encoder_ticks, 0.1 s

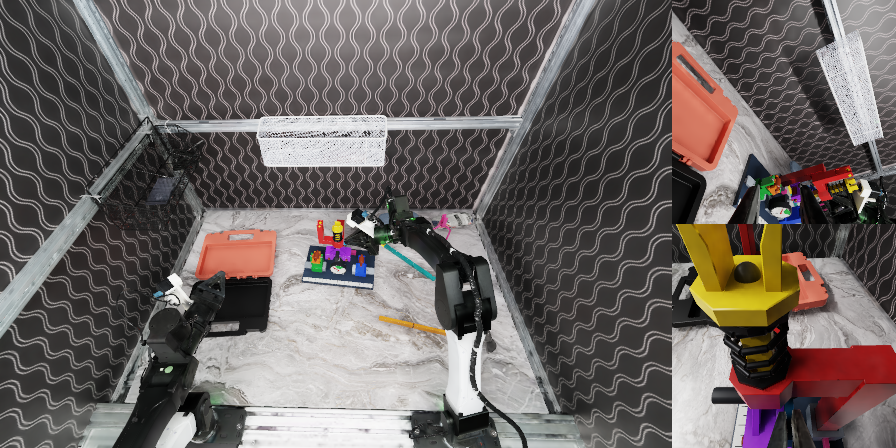R joints 13 123 98 -28 -58 -51, 464 -53 166, 11 90 -42, 99 -11 3, 5. L joints 2 34 13 17 10 -62, 293 285 223, 99 -14 -9, 1 -47 88, 28. Camera -82 -44 870, 66 4 -75, 3 -100 -3
2197,3448,3164,1727,1387,1468,5,2066,2440,2193,2244,2167,1343,28

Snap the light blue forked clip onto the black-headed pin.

2195,3452,3168,1712,1386,1459,0,2066,2440,2193,2244,2167,1343,28
